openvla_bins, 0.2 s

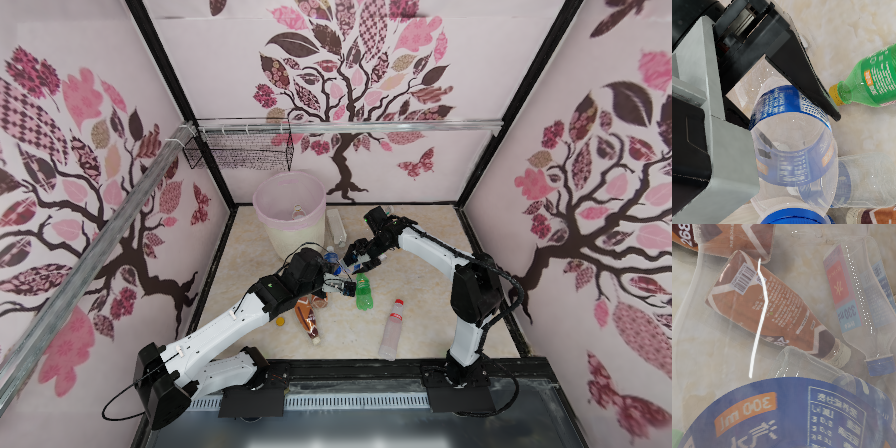R 52 140 839, -65 56 51, -49 -83 28, 55. L -4 144 745, 55 -6 83, -12 98 16, 28. Camera 897, -1 -64 -77

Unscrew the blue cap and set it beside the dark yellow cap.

128 130 128 126 127 127 128 128 128 128 92 134 76 51
